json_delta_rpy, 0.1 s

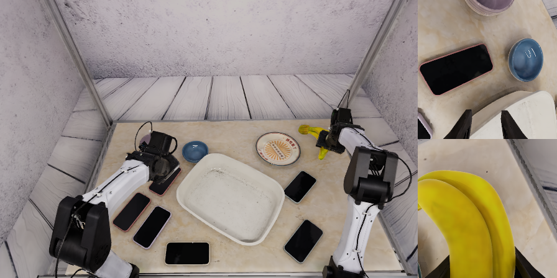R 538 -449 64, 47 -20 -86, -42 -91 -2, 50. L 374 208 133, 52 -7 -85, 57 -71 41, 33. Camera -146 37 885, 66 2 -75, 1 -100 -2

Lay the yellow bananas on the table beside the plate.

{"right": {"grip": 0.51}, "left": {"grip": 0.36}}
